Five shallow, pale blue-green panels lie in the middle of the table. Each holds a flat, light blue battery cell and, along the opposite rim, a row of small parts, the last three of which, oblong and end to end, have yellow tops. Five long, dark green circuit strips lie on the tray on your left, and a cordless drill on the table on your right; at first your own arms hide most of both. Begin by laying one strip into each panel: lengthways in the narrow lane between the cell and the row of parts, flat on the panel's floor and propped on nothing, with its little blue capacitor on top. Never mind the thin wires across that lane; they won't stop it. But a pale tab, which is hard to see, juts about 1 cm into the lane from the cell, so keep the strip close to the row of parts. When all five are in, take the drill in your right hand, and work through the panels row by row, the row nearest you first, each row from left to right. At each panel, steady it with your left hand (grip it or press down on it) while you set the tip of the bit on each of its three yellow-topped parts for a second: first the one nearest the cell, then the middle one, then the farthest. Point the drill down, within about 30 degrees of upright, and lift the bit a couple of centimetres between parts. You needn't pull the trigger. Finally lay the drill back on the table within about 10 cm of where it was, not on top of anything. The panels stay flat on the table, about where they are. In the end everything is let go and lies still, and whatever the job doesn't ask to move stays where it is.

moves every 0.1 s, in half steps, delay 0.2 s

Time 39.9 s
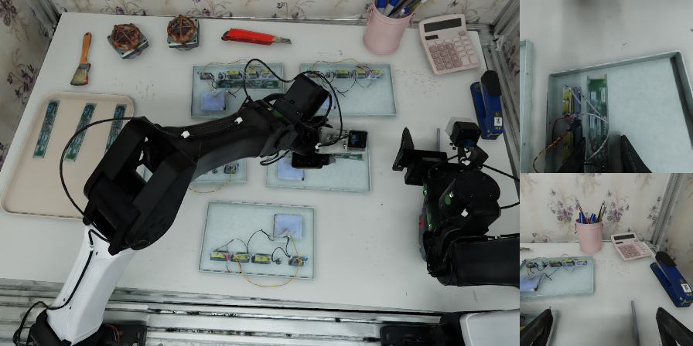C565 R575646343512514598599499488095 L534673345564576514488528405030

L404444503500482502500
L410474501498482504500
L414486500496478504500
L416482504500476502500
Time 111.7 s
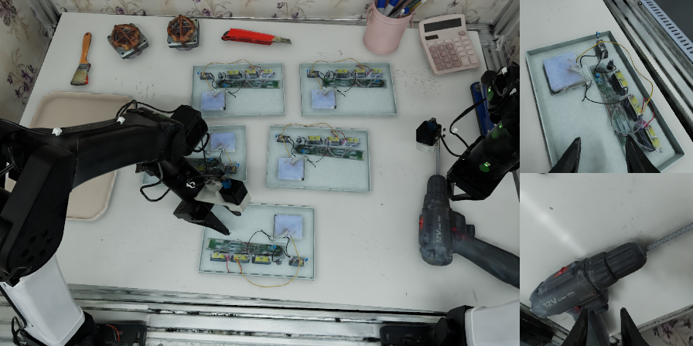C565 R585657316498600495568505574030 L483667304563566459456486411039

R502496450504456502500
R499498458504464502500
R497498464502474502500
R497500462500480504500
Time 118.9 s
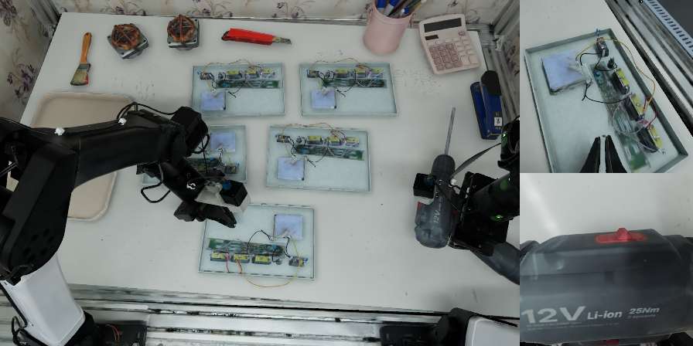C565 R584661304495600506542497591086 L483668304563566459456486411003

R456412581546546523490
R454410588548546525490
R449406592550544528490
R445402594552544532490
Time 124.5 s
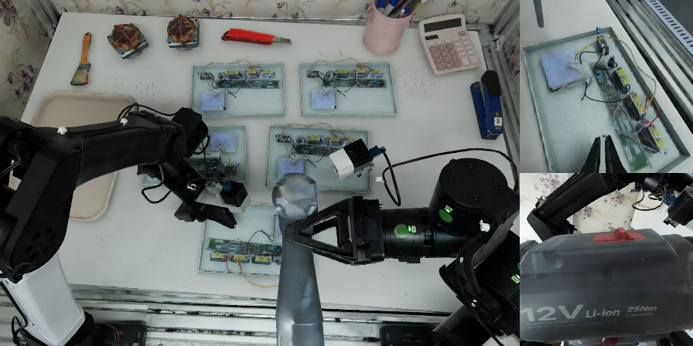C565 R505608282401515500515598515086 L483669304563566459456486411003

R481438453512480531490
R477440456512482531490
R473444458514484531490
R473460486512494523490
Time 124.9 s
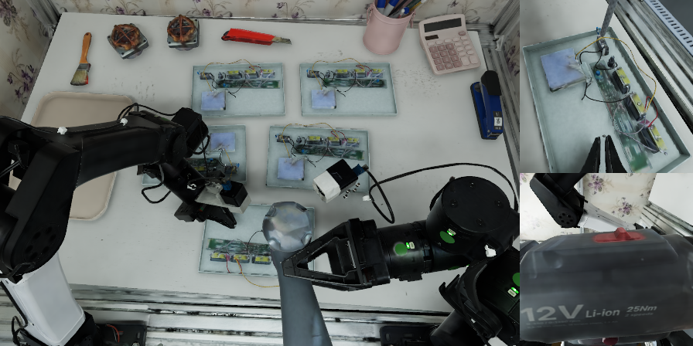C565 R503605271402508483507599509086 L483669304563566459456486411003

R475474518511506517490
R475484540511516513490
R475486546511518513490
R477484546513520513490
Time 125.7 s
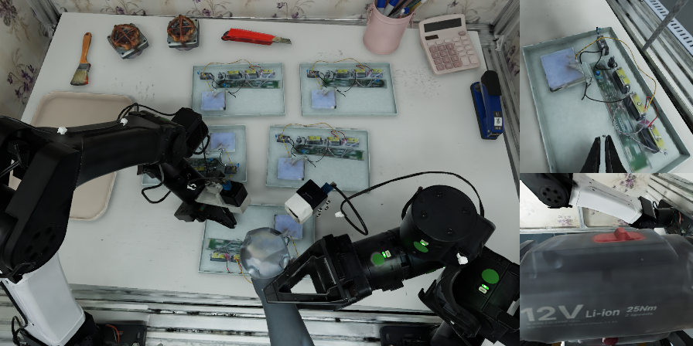C565 R499608265405508470508600501086 L483669304563566459456486411003

R483478539517518515490
R485472537519518517490
R487468535519518519490
R487468535519518519490
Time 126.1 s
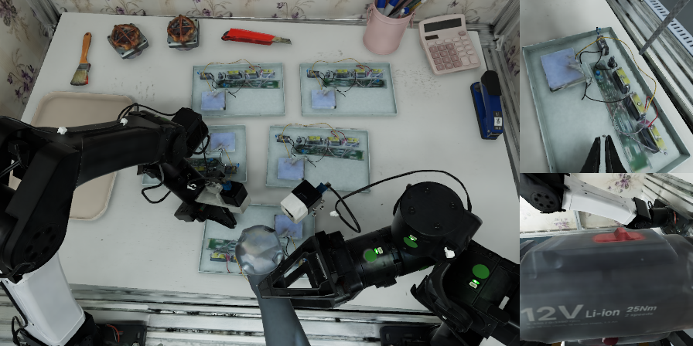C565 R498610266405510470510599499086 L483669304563566459456486411003

R487468535519518519490
R487468535521518518490
R488468531519516519490
R492468525519512519490
R495468516517508517490
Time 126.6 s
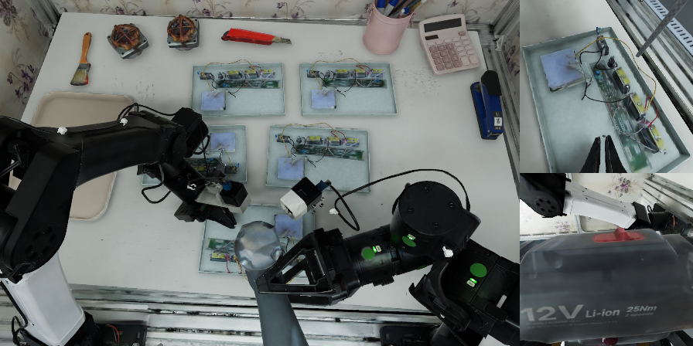C565 R497610268404510473510599500086 L483669304563566459456486411003

R497472510515504515490
R498476504513502513490
R500482502511500509490
R500488500506500506490
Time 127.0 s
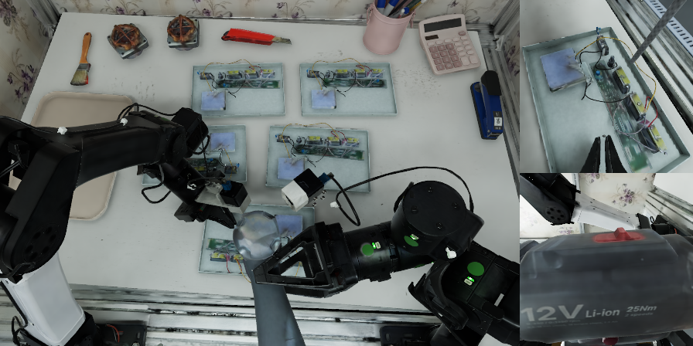C565 R496608270403507478506600504086 L483669304563566459456486411003

R500494500
hold
hold
hold
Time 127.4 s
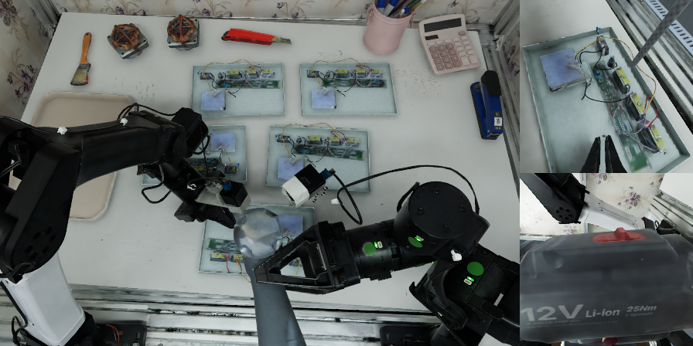C565 R496606270403504478503600507086 L483669304563566459456486411003

hold
R496500504 L498514500
R495502508498502498490 L496524500500500502500
R493502513 L494532500
R495498510 L494526502
R495496508500502498490 L494526502504498504500
R494496506500500500490 L494524504
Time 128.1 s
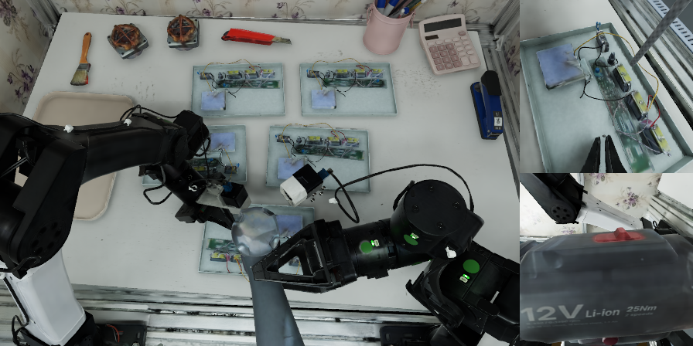C565 R495608271402505478504600506086 L483671304562566458456484411003

R492498507498500498490 L492526503
R492500507 L492528503
R492498507498500498490 L492530503
R494496504 L492528503502500504500
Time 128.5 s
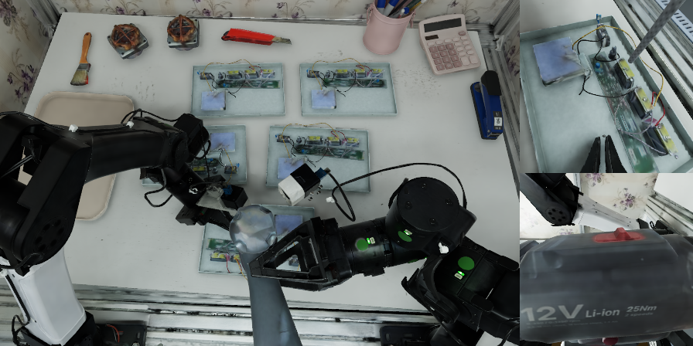C565 R494610272403507479506600505086 L483673304562566458457485411003

R496492504 L492520505
R496490502 L492516505504500504500
R498488502 L492516505504500506500
R498488502 L492518505504500506500
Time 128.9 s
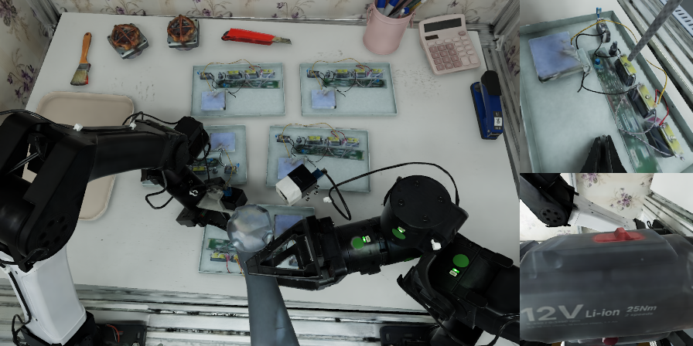C565 R494611273403508479507600503086 L483675303562566458457484411003

R498488502 L492516505504500506500
R498488502 L492516505504500504500
R498488502 L492516505504500504500
R498486502 L492516503504500506500
R498486500 L492516503504500506500
R498486500 L492516503504500506500
R498490500 L492516503502500506500
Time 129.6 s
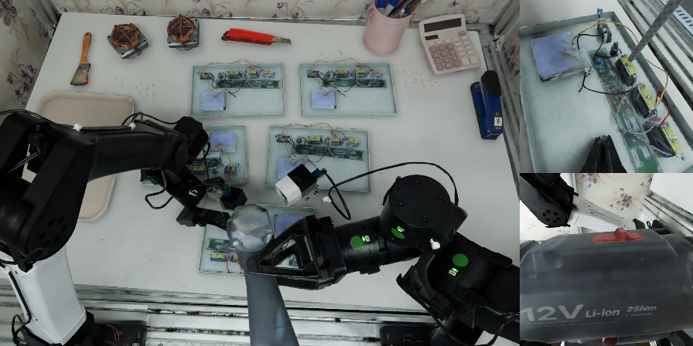C565 R494611273403508479507600503086 L483675304563566459457485411003

R500494500 L494514502502500506500
L494514502502502506500
L494514500502502506500
L494514502502502506500
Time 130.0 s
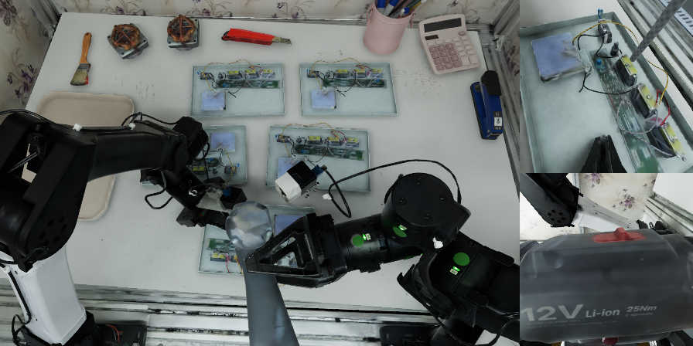C565 R493609273403507479506600505086 L483675304563565459457485411003

R500508500498500498490 L494514502502502506500
R498512500496500496490 L492514501502502506500
R496518502496500494490 L492514503503500508500
R496524502493500492490 L494514500505502508500
R498522502496500494490 L494514500504502506500
R498522502494500494490 L494514500504502506500
R496524502493500492490 L494514500504502506500
R496526502493500492490 L494514500504502506500
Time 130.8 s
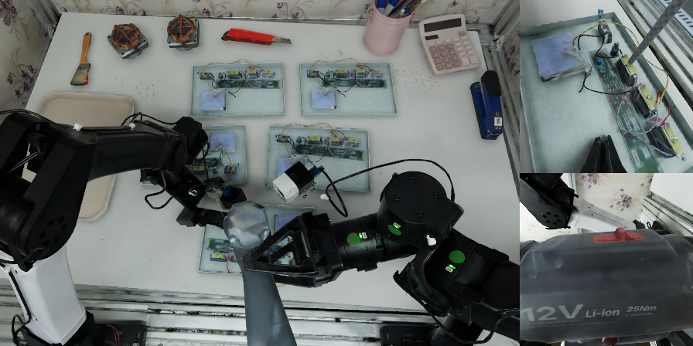C565 R493611274403508479508600503086 L483675304564565459458485411003

R496524502494500494490 L494514500504502506500
R496522502496500494490 L494514500504502506500
R496522502496500494490 L494514500504502506500
R498522502496500494490 L494514500504502506500
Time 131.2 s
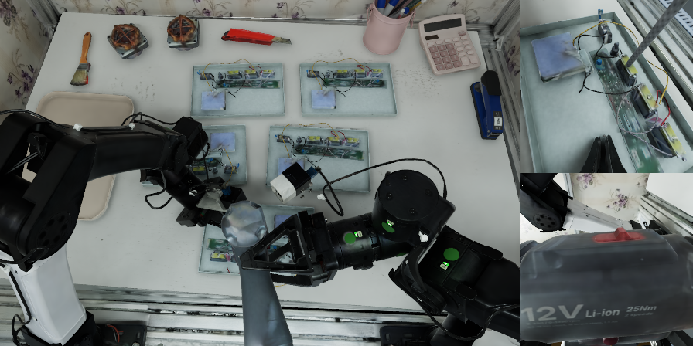C565 R492613274403510479510599501086 L483675304564565459458485411003

R498518500496500496490 L494514500504502506500
R500516500 L494514500504502506500
R502514498 L494514500504502506500
R504510496498500498490 L494514500504502506500
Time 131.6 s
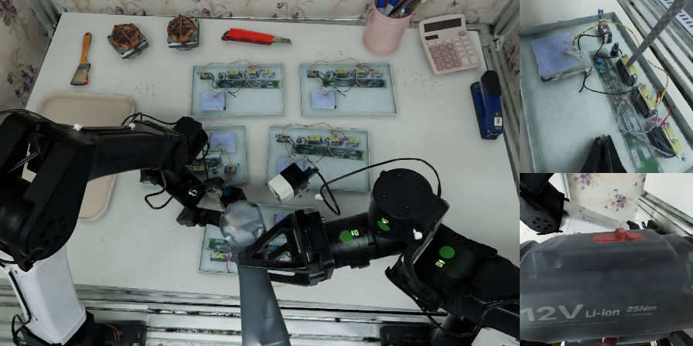C565 R492614275403511479511599500086 L483675304564565459458485411003

R504510496 L494514500504502506500
R504510496 L494514500504502506500
R504510496 L494514500502502506500
R504510496 L494514500504502506500
R504510496 L494514500504502506500
R504510496 L494514500504502506500
R504510496 L494514500504502506500
R504510496 L494514500504502506500
R502514498496500496490 L494514500504502506500
R500518498496500494490 L494514500504502506500
R498522500493500492490 L494514500504502506500
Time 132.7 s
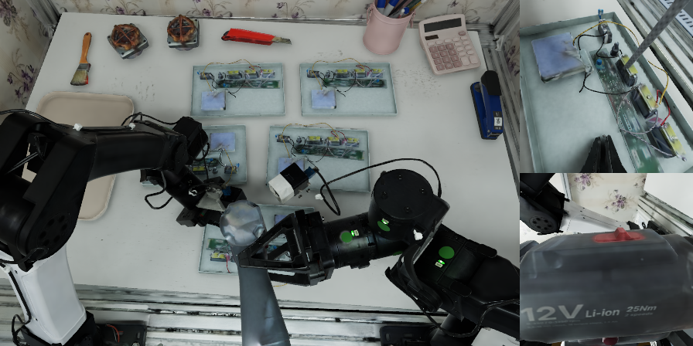C565 R492614275403511479511599501086 L483675304564565459458485411003

R498524500491500491490 L494514500504502506500
R498528502491500491490 L494514500504502506500
R498530502491500491490 L494514500504502506500
R496530502491500489490 L494514500502502506500
R496532502489500489490 L494514500502502506500
R500500500500500500490 L494514500504502506500
L492514501505502508500
L494514500505502508500
L494514500502502506500
L494514500504502506500
R500504500 L494514500504502506500
L494514500504502506500
L494514500504502506500
L494514500504502506500
L494514500504502506500
R511474489507500508490 L494514500504502506500
R523446480515500515490 L494514500504502506500
R521448480513500515490 L494514500502502506500
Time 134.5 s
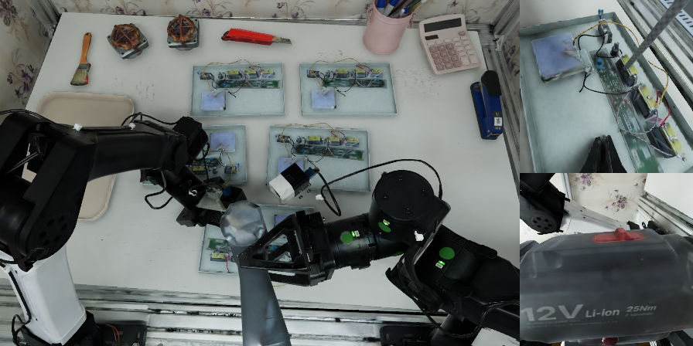C565 R492614275403510479510599501086 L483675304564565459458485411003

R513462487511498511490 L494514500502502506500
R502488498 L494514500504502506500
R496502502 L492514501505502508500
R477504508496496494490 L492514501505502508500
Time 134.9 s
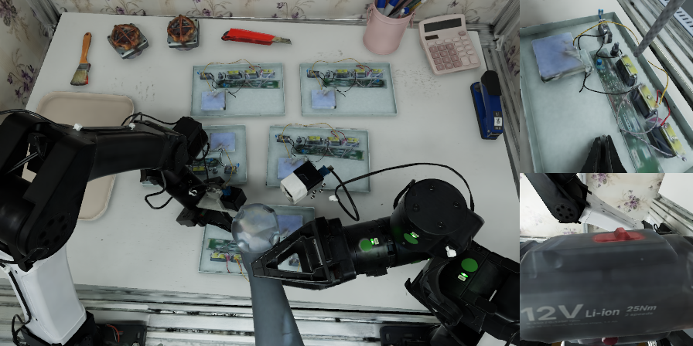C565 R495607272402504479503600508086 L483675304564565459458485411003

R461506513493494490490 L494514500504502506500
R453502515493494490490 L494514500502502506500
R461482511498494496490 L494514500502502506500
R469468508502494502490 L494514500504502506500
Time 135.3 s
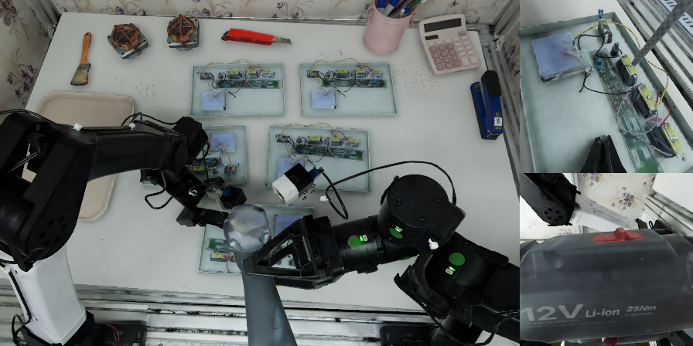C565 R492611273403508477508600503086 L483675304564565459458485411003

R470468506502494504490 L492514501505502508500
R472474504502494502490 L492514501505502508500
R474478502502494502490 L494514500504502506500
R474474502502494502490 L494514500502502506500
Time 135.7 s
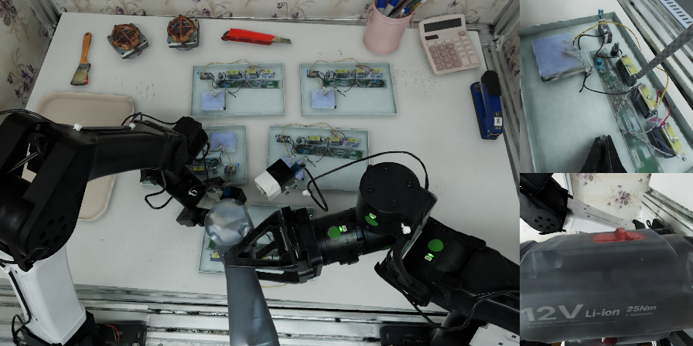C565 R488612275404511475511599501086 L483675304564565459458485411003

R474472504502494504490 L494514500504502506500
R474472504502496504490 L494514500504502506500
R482474501502496504490 L492514501504502506500
R486472501504496506490 L494514500502502506500
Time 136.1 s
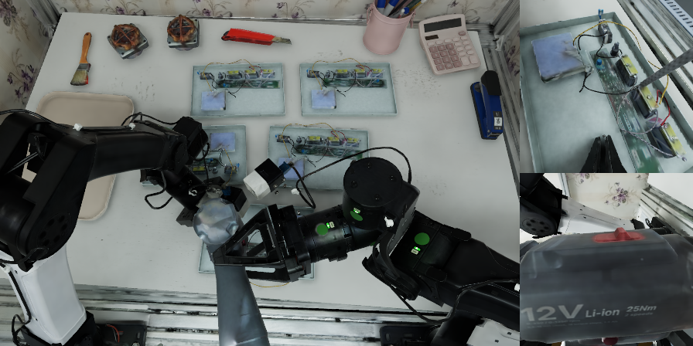C565 R485612275404512473512599500086 L483675304564565459458485411003

R490468501504496506490 L494514500502502506500
R490468501506496506490 L494514500502502506500
R492468501506496506490 L492514501503502508500
R492470499504496506490 L492514501503502508500
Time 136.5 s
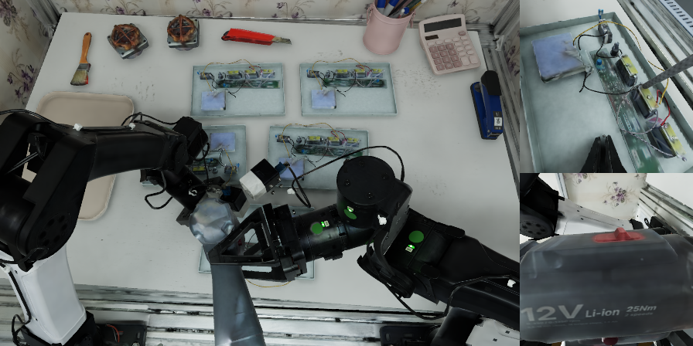C565 R484613275404512473513599499086 L483675304564565459458485411003

R494478498504498504490 L492514501503502508500
R498490496 L494514500502502506500
R500500496 L494514500502502506500
R500504498 L494514500502502506500
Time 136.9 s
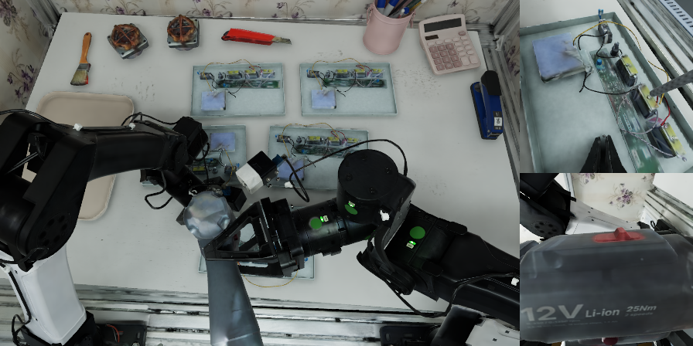C565 R483609276404510473510599501086 L483675304564565459458485411003

L492514501503502508500
L492514501503502508500
L494514500503502508500
L494514500504502506500
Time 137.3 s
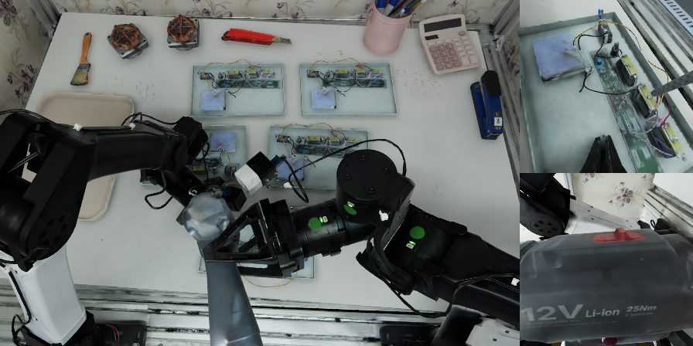C565 R483609275404511473511599501086 L483675304564565459458485411003

L494514500504502506500
R496502500 L494514500504502506500
R490506501500498498490 L494514500502502506500
R490510503 L494514500502502506500
R490512505498500498490 L492514501504502506500
R494512504498500498490 L492514501503502508500
